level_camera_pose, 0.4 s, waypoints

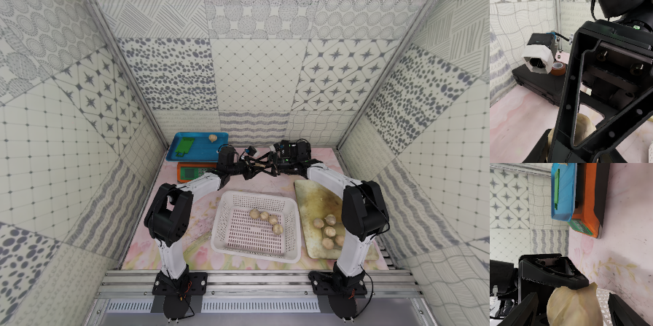R 75 608 485, -93 32 19, 34 94 6, 69. L 72 611 484, 89 27 36, 38 -2 -92, 42. Camera 799, 0 77 63, 100 0 0
R519652371407532519534594506069 L518653371589527536538498408042

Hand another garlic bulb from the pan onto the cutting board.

R519652372407532519534594505052 L518653371589528536538498407037
